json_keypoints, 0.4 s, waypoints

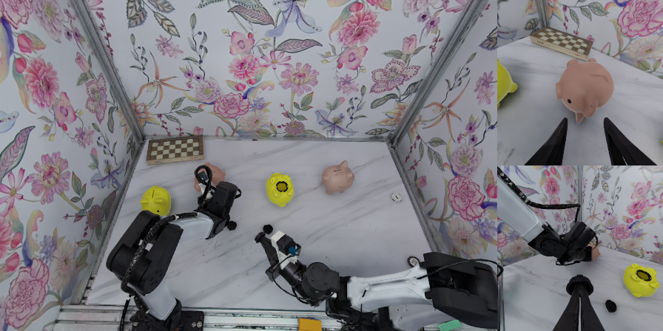R 171 38 198, 74 67 -1, 67 -74 1, 1. L 401 208 83, 83 26 -50, 40 -89 21, 51. Camera -136 62 884, 64 2 -77, 1 -100 -1
{"right": {"points": [81.8, -42.8, 199.9, 163.6, 45.6, 198.4, 177.6, 30.2, 198.6]}, "left": {"points": [302.0, 177.3, 143.5, 415.5, 176.4, 90.9, 386.9, 239.4, 75.9]}}

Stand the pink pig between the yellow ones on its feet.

{"right": {"points": [81.8, -42.8, 199.9, 163.9, 45.3, 198.4, 177.3, 30.5, 198.6]}, "left": {"points": [317.8, 180.9, 139.7, 432.8, 179.2, 90.8, 405.6, 241.0, 74.2]}}
